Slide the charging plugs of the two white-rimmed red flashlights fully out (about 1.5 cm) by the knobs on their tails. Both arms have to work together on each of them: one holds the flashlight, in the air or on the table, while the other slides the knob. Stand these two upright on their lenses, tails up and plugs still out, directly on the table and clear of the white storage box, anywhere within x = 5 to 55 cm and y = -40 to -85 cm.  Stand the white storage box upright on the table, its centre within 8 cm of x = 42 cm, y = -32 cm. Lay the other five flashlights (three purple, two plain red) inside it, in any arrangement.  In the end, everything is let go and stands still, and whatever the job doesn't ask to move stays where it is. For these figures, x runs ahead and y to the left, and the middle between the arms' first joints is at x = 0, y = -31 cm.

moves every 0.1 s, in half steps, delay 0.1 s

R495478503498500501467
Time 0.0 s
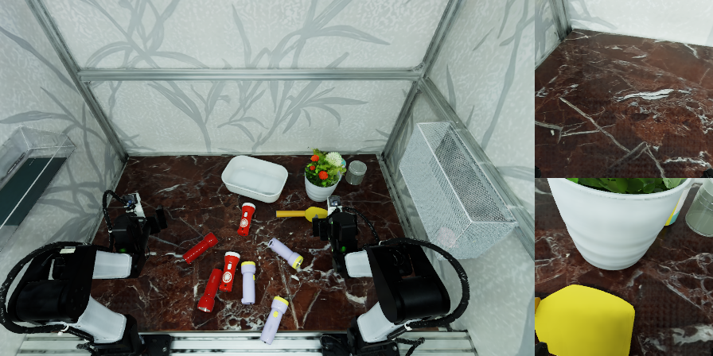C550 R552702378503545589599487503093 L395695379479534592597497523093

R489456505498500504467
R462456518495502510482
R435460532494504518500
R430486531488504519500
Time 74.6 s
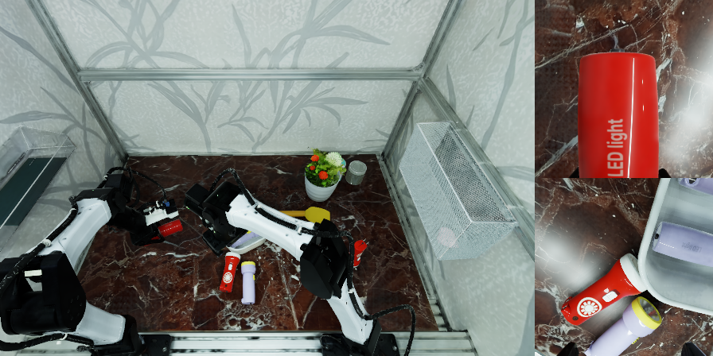C550 R468686342492599512577499564059 L416692353532593516547499412040

R515500479495618515500
R527510453506578506500
R536514433517546497500
R529514436524528497500
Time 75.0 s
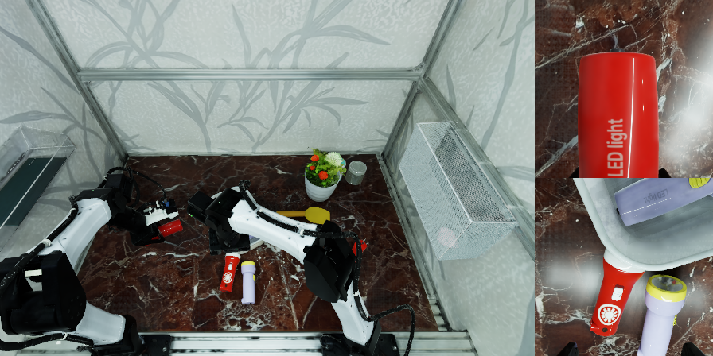C550 R473689337497599512599502514059 L416692353532593516547499412040

R527518448529520501500
R534526463529518501500
R523516484524514502500
R515512493524512504500
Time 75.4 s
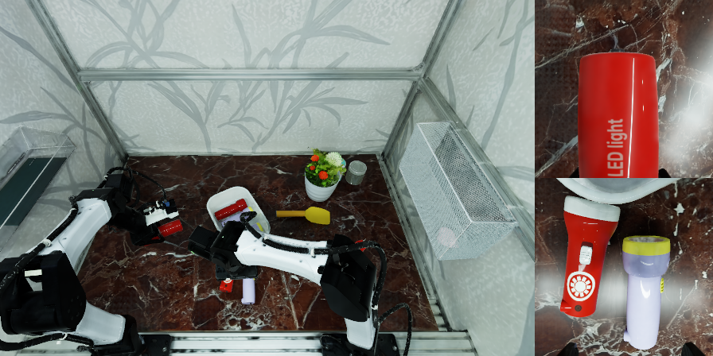C550 R479695325502598521600497507059 L416692353532593516547499412040

R512512497522510505500
R520516490520508502500
R516512492518506503500
R510506496516506504500
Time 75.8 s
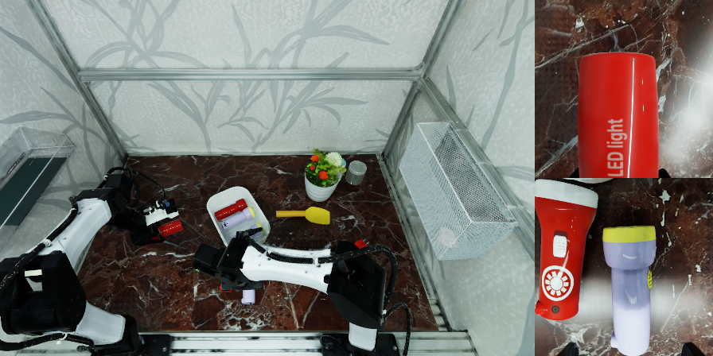C550 R483699322503596528600496503059 L416692353532593516547499412040

R508502502515506502500
R507500503514504503500
R508500502513502502500
R510502501513502502500
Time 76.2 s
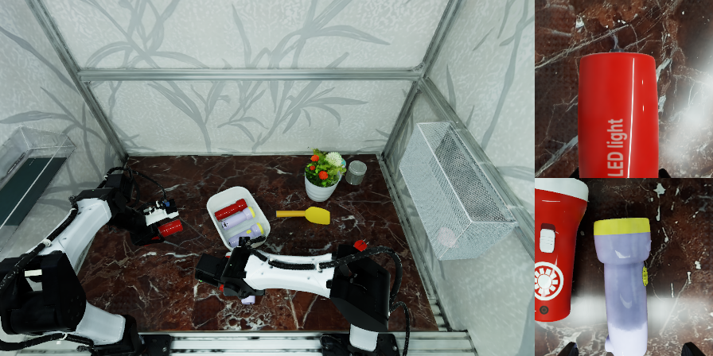C550 R484702320502595532600497501059 L416692353532593516547499412040

R510500501513502502500
R508500502510502501500
R505496504510502501500
R502492508507502500500
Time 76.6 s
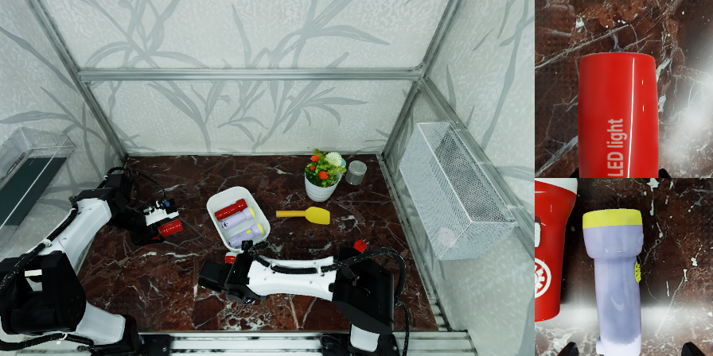C550 R486703319502594534600497501059 L416692353532593516547499412040

R502490508507502500500
R504490507507500500500
R504490507507500500500
R504490507506500499500
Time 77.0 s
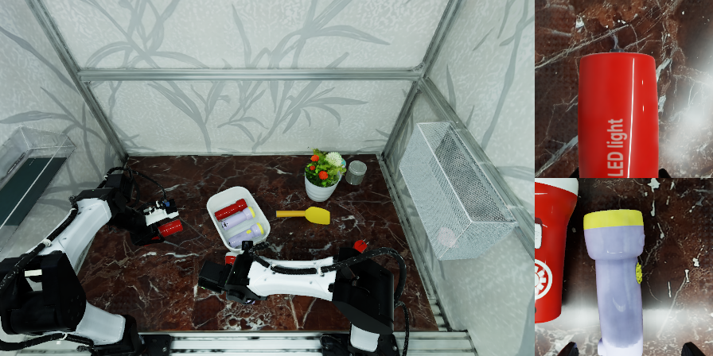C550 R486703319502594534600498500059 L416692353532593516547499412040

R503492505
R502496503
hold
hold
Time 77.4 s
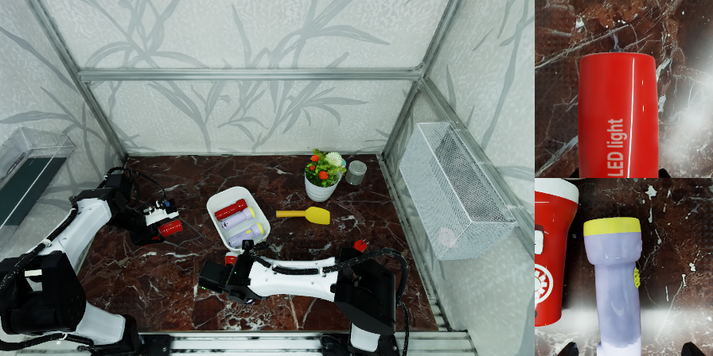C550 R486703320502593537600498500059 L416692353532593516547499412040

hold
hold
L518498515
L535498530
L554496547499498503490
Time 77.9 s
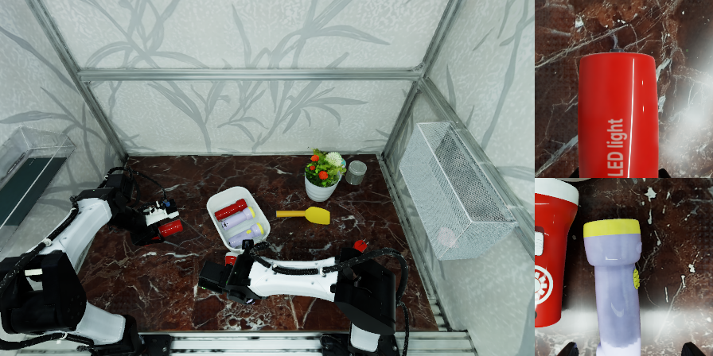C550 R486703320502593537600498500059 L417692354532593515547498412040

L566490558
L557488554504494502490
L558490553504492502490
L562492551504492502490
